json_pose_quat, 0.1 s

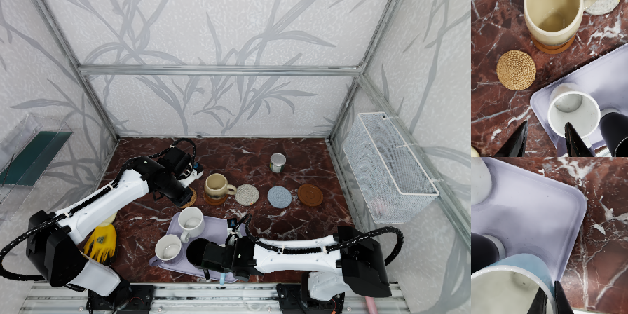R 114 -66 92, 43 7 -90, 16 -99 0, 9. L 281 115 175, 25 -16 -95, -65 -76 -5, 39. Camera -124 -62 877, 64 0 -77, 0 -100 0
{"right": {"position": [0.114, -0.066, 0.092], "rotation": [0.016, -0.972, -0.077, -0.220], "gripper": 0.009}, "left": {"position": [0.281, 0.115, 0.175], "rotation": [0.030, 0.926, -0.348, 0.147], "gripper": 0.039}}

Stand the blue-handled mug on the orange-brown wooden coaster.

{"right": {"position": [0.112, -0.068, 0.101], "rotation": [0.015, -0.974, -0.078, -0.213], "gripper": 0.000}, "left": {"rotation": [0.029, 0.926, -0.348, 0.147], "gripper": 0.040}}
